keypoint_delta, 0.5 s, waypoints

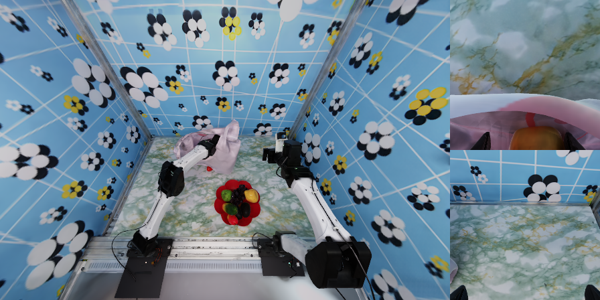R 251 545 444, -1 50 86, 100 0 1, 92. L -82 761 557, 0 91 42, 95 13 -29, 60. Camera 799, 0 77 64, 100 0 0

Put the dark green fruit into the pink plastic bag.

R500500500 L479338454534473534524483537
